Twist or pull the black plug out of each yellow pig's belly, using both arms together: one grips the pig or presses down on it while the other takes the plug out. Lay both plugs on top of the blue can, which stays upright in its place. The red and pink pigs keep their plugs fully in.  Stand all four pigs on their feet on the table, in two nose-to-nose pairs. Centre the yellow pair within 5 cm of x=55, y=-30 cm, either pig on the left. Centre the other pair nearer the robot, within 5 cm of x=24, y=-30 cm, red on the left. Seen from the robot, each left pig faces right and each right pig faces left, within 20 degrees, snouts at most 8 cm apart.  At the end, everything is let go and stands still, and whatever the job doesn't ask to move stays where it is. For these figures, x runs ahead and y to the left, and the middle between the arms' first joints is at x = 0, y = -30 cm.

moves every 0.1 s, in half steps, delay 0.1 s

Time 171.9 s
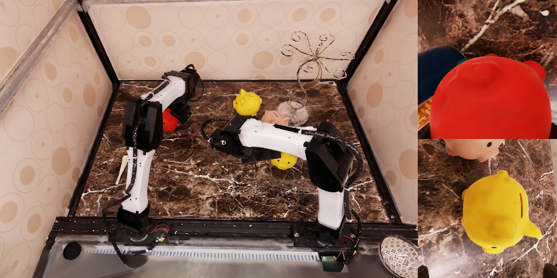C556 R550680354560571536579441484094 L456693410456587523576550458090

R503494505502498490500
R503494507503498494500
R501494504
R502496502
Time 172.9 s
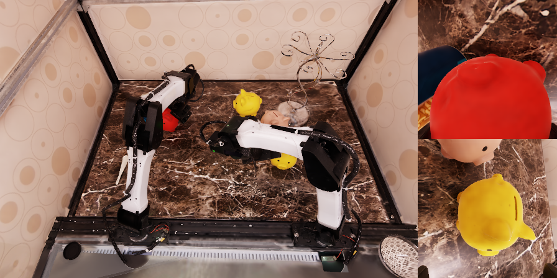C556 R551680355563568538577438484094 L456693410456587523576550458090

R546530548500504502500
R547534550501504504500
R543536549503502507500
R532534535505498507500
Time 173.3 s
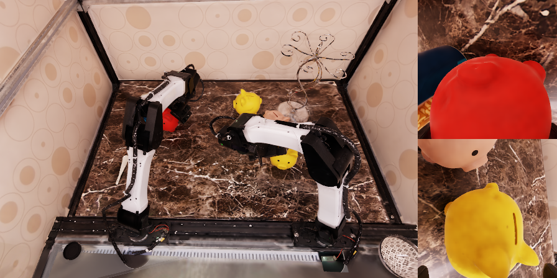C556 R559685361566567533575436482094 L456693410456587523576550458090

R522530523507496507500
R513522517507494507500
R509518514507496507500
R508514514507496507500
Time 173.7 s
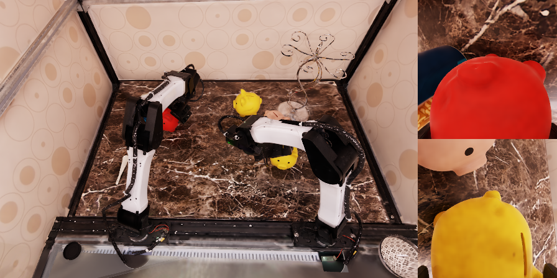C556 R564691363566568534575436483094 L456693410456587523576550458090

R510512512505498507500
R508508510505498507500
R506506509505500507500
R504504509505500507500
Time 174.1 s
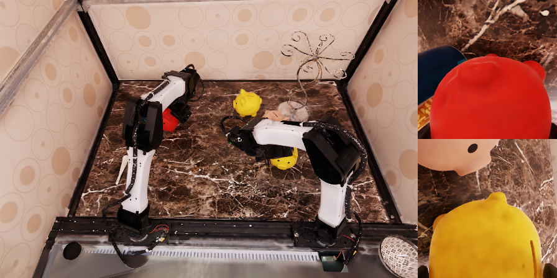C556 R565693363565568534575436483094 L456693410456587523576550458090

R505504507503500507500
R503504505503500507500
R501502504503500507500
R502502502503500507500
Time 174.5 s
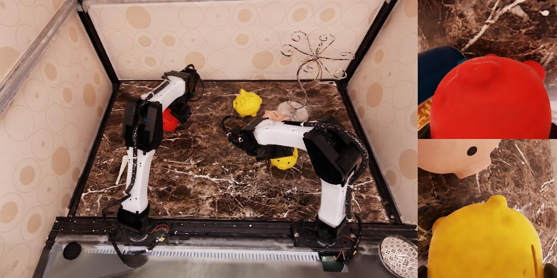C556 R565693364565568535575437483094 L456693410456587523576550458090

R502502502503500507500
R502502502503500507500
hold
hold
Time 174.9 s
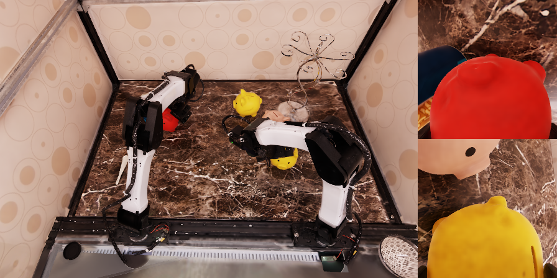C556 R566693364564568536576438482094 L456693410456587523576550458090

hold
hold
R498502498498500502487
R498502498498502500487
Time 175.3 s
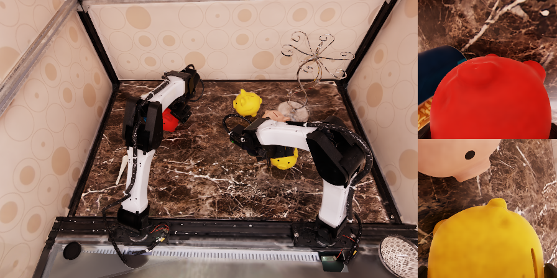C556 R566693364563568536577439482094 L456693410456587523576550458090

R498502500498502500489
R498500500500500500490
R500500500500500500490
R498500500500500500490
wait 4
L503492496
L505482495
L512454482503492496490
L518426471505486495490
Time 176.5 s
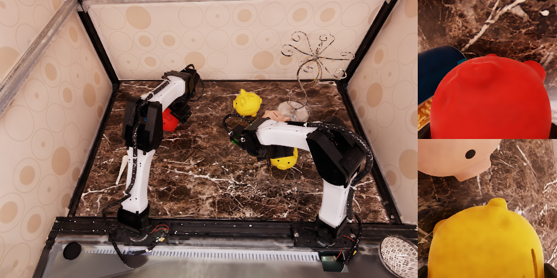C556 R566693364563569536577439482091 L456692409456587522577549458090

L510418451512460490490
L502418435519438485490
L496426418522420480490
L494426413525410478490
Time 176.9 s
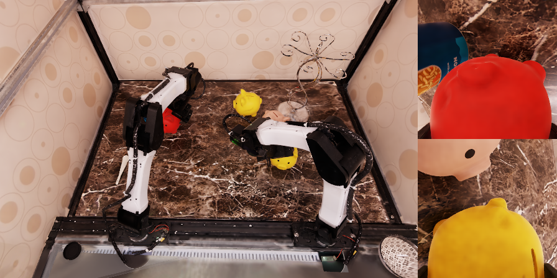C556 R566693364563569536577439482091 L457688403457589515585546473090

L508438406523404476490
L521452400517402475490
L543468392510402471490
L561474386506404471490
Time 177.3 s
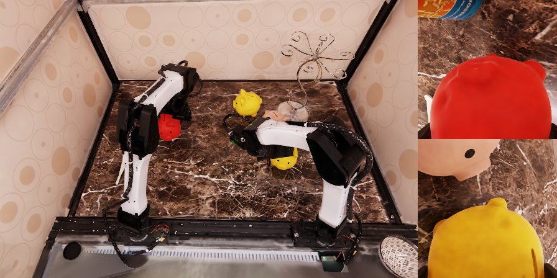C556 R566693364563569536577439482091 L459683391463593504592536517090

L572478382498404469490
L578478381494402470490
L577478387487400473490
L574478390480400478490
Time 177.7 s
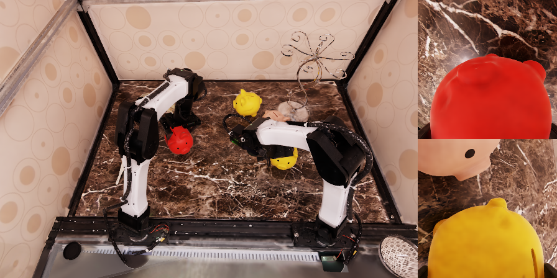C556 R566693364563569536577439482091 L470684376478597488580525555090

L569476397475400483490
L566476403470402488490
L560474410465404493490
L559472416462404497490
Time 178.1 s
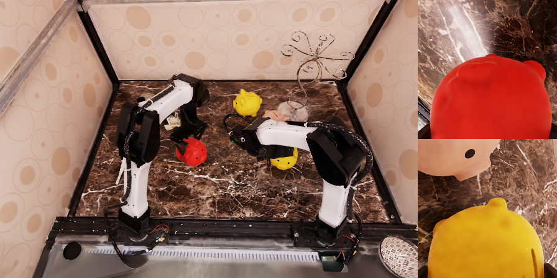C556 R566693364563569536577439482091 L482686362498595468545529584090

L554480421459410502490
L551490424456414504490
L536506442467440504490
L524520462479462502490
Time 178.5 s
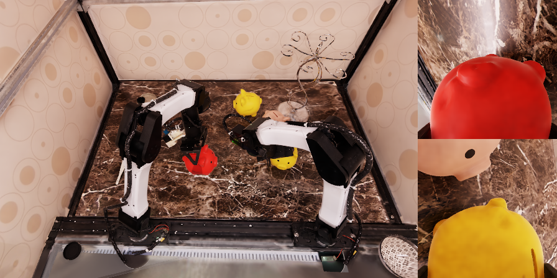C556 R566693364563569536577439482091 L488688354511589455514543589090

L514516480490480500490
L509508487496488499490
L507498487496494499490
L503494484494496501490
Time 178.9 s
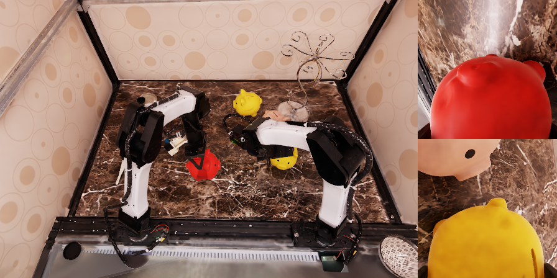C556 R566693364563569536577439482091 L490692352516587453503547588090

L503492486
L503492486
L503492486
L503492486
L501494486
L500494488
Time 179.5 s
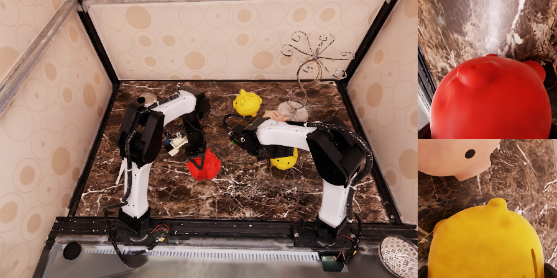C556 R566693364563569536577439482091 L491692352517586453503547588090

L498494489
L498494491
L495494493
L495494495
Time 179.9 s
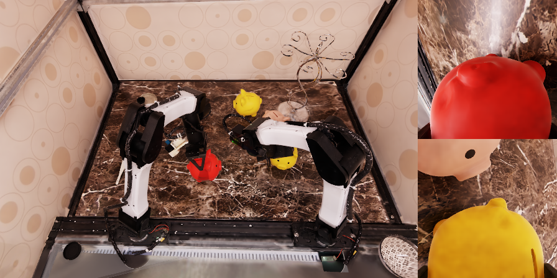C556 R566693364563569536577439482091 L491692351517586452502549587090

L496494497
L498496498
hold
hold
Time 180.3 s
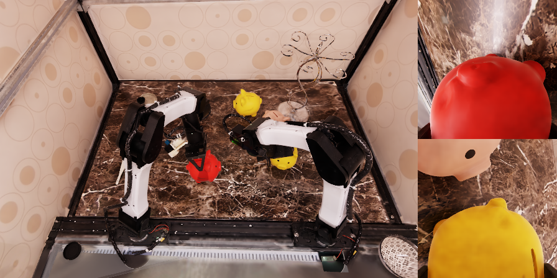C556 R566693364563569536577439482091 L491691350517585451502550587090

hold
L500498502502500498514
L500498502502500498506
L500498502502500498505
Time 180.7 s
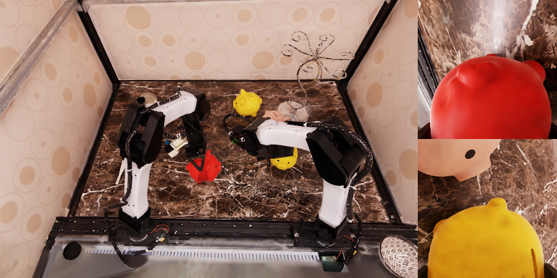C556 R566693364563569536577439482091 L491691350517585450502550587092

L500498502
hold
hold
R500492500 L501492506
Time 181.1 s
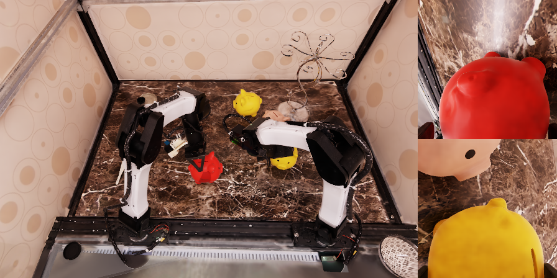C556 R566693364563569536577439482091 L490691350517585451502550587095

R500482500 L501484506
R494450499501500506490 L500450510507500495500
R488420498502500513490 L501418515512500492500
R461406492506498540490 L497396528531504476500
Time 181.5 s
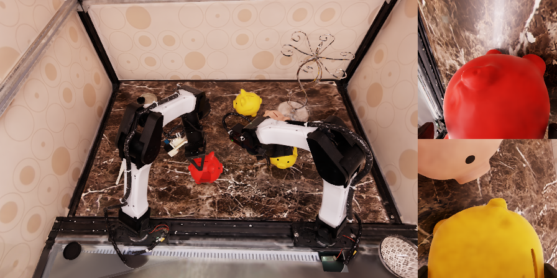C556 R565691365562569536578440482091 L491688351518586452503549587095

R440400484510494563490 L490390539548508462500
R414420489511490582490 L481412553561514457460
R392444501509488589490 L483438568570518455460
R368468527508484593490 L490464584574524457460
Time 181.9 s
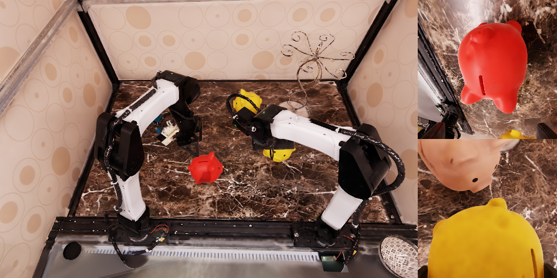C556 R556677365537583543593469480091 L488669356535591476512521597056

R352476547508484597490 L495472599580526456460
R342466567513480602490 L499466612586528456464
R337450582518478607490 L498458616592528455484
R333432596524472609490 L497446620598530456500
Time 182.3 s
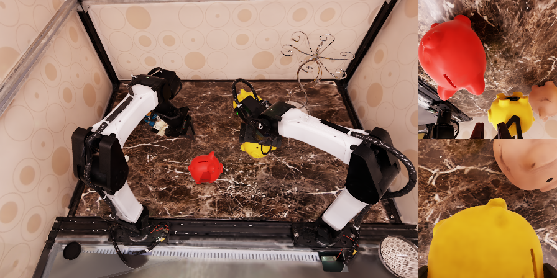C556 R540678370503590544599504484091 L484666364549587499520490598012

R329422601526468607490 L497440620600530456500
R335414604531462604490 L495434621604530459500
R339402605535458601490 L491428619607530462500
R350378601544452600490 L484422613610532466500
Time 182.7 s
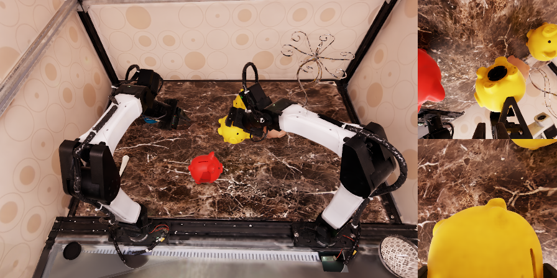C556 R519675386457577548586551495090 L480661378568568527522446582011

R359358597552448602490 L479412610616532470500
R376348584556442599490 L478412593609530474500
R392344571561438595490 L479416577602528479500
R416354545561440585490 L487430557584524486500
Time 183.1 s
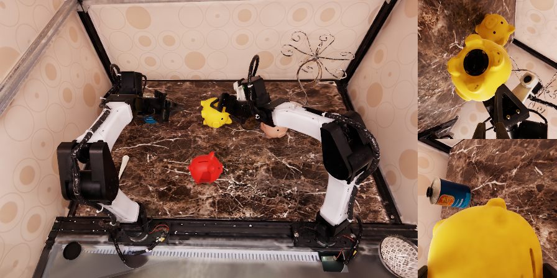C556 R505670399428551547563576514090 L475655389578547542519419556011

R437362522561442575490 L491444545571520491500
R455376499554450557490 L497460534552514496500
R469384490550456546490 L499472528539510499500
R479394484540468534490 L499482524528506501500
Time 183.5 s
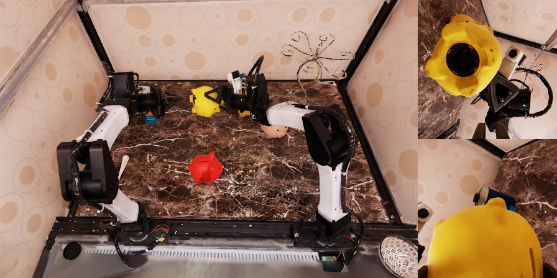C556 R497663406408519535532587538090 L474648392584531545517407532011

R485408483534476525490 L497488524524504501500
R489424484527482518490 L495490524520502502500
R492434486524486515490 L495492524520502502500
R494442489520488514490 L496492522518502501500
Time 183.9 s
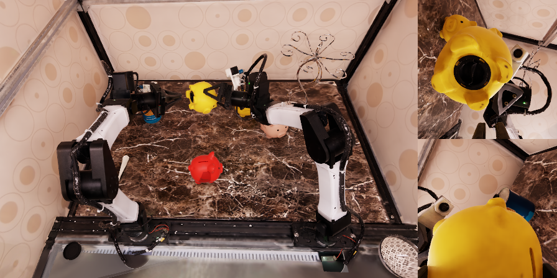C556 R496659405406511531525586545090 L474648393584529545517406529011

R494444491520490512490 L499488516516502501500
R495450493518492512490 L500486510512500500500
R499460496515494509490 L499488506508500502500
R501476496509498506490 L499492504
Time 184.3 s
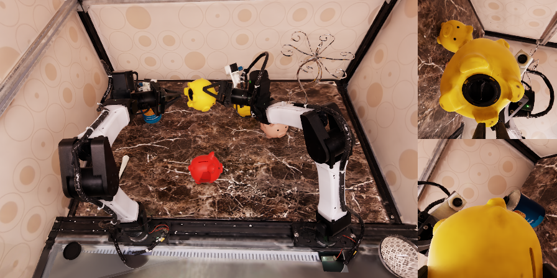C556 R495654405404506528520584551090 L474648395584527546518404524011

R500486498 L500496502
R500494500 L500496502
L500496502
hold
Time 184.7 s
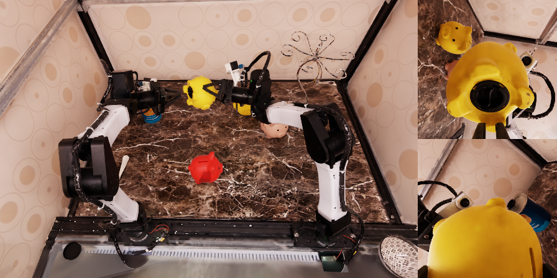C556 R495652404404503527517583554090 L474647395584527546518404522011

hold
hold
hold
hold
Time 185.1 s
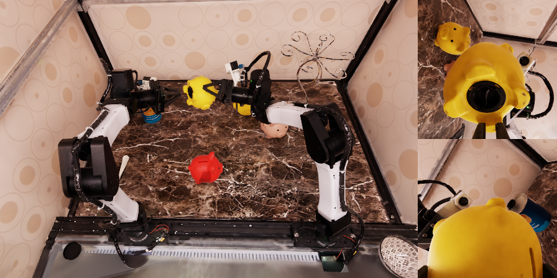C556 R495652404404503527517583554090 L474646395584526547518404522011

hold
hold
hold
hold
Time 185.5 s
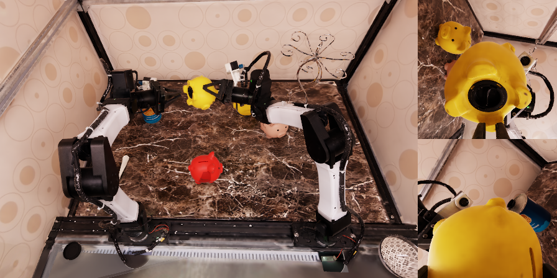C556 R495652404404503527518583554090 L474647395584527546518404523011

L509506506501502496500
L520510510501502494500
L519510508501502494500
L521510508502502492500
L524512505502502492500
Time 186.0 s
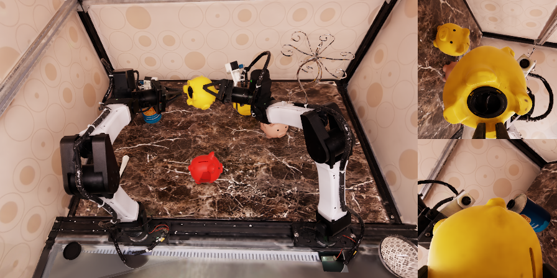C556 R495652405404503527518583553090 L474647397585525547517404522011

L525516507500502492500
L524516505499502494500
L519514506499502494500
L520512504
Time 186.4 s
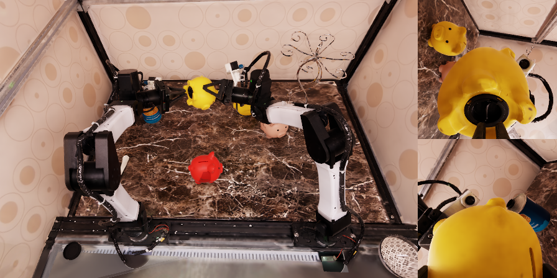C556 R495652404404503527518583553090 L477648398586522546514403521011

L522512504
L518512501
L512512502
L506512501
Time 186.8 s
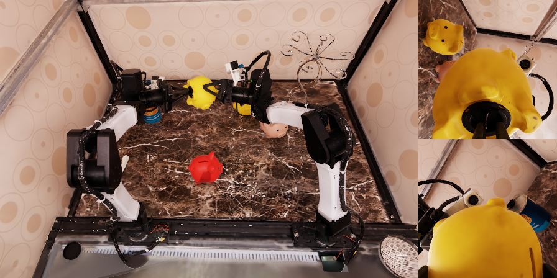C556 R495652404404503527518583553090 L480648399587521545513403520011

L504512501
L504512499
L504512499
L504512499
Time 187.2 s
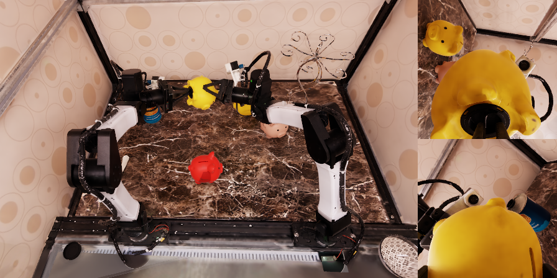C556 R495652404404503527518583553090 L480649399587521545513403520011

L502508498
hold
hold
L506500499
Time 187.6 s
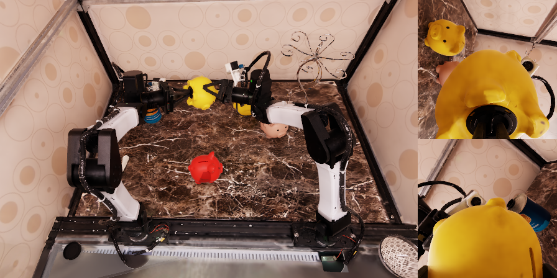C556 R495652404404503527518583553090 L480650399587521545513403521011

L511500498
L513502498
L510502502
L507502503
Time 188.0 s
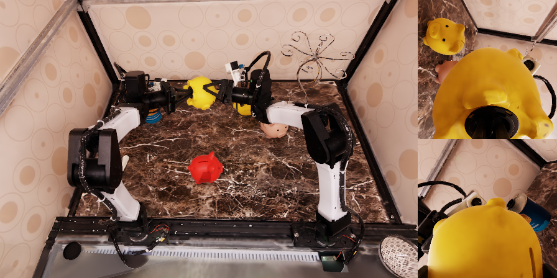C556 R495652404404503527518583553090 L482650399587521545513403521011

L507502505
L507502505
L509502504
L509502504
